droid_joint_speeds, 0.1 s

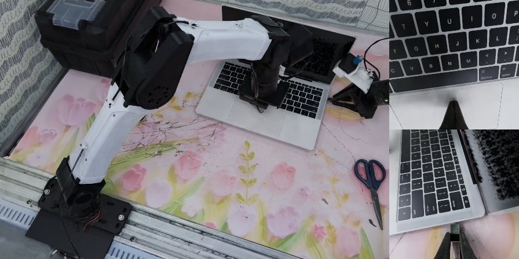R joints 0 126 85 -35 -43 -69, 450 -180 21, 17 68 -71, 97 -25 -1, 13. L joints -41 132 108 -59 -1 -30, 363 -3 24, 8 -7 -99, -18 -98 6, 0. Camera -135 -19 699, 49 20 -85, 33 -94 -3

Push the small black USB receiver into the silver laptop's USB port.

[0.01, -0.01, 0.00, -0.01, 0.01, 0.01, 1.00, 0.00, 0.00, 0.00, 0.00, 0.00, 0.00, 1.00]
